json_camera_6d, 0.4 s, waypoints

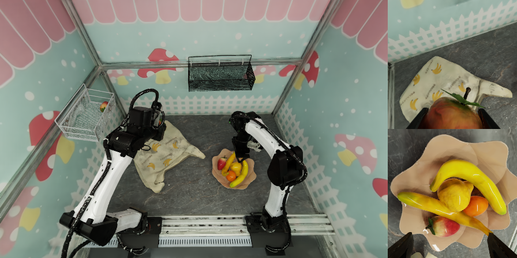R 238 137 856, 3 74 68, -1 68 -74, 81. L -159 -14 716, 16 -23 96, 94 32 -8, 52. Camera 903, -1 -63 -77
{"right": {"position": [0.238, 0.137, 0.856], "rotation": [1.000, -0.012, -0.026, -0.011, 0.675, -0.737], "gripper": 0.081}, "left": {"position": [-0.159, -0.014, 0.716], "rotation": [0.288, -0.921, -0.263, 0.945, 0.318, -0.078], "gripper": 0.052}}

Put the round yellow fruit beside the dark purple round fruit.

{"right": {"position": [0.242, 0.144, 0.852], "rotation": [0.998, -0.022, -0.059, -0.030, 0.648, -0.761], "gripper": 0.082}, "left": {"position": [-0.234, -0.032, 0.675], "rotation": [0.184, -0.947, -0.264, 0.982, 0.163, 0.098], "gripper": 0.048}}
